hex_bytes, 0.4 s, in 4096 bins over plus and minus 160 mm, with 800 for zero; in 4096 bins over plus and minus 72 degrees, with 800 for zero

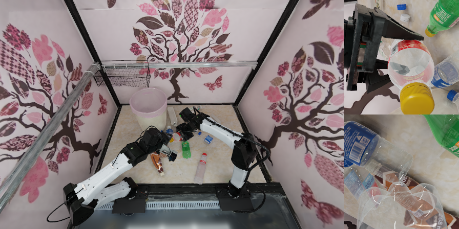R 46 734 428, -42 90 9, 50 32 -81, 58. L -28 650 353, 55 60 58, -48 80 -36, 55. Camera 897, -1 77 64, 100 1 0

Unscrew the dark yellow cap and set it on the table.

80080080080080080076D8128458967D780D80B687
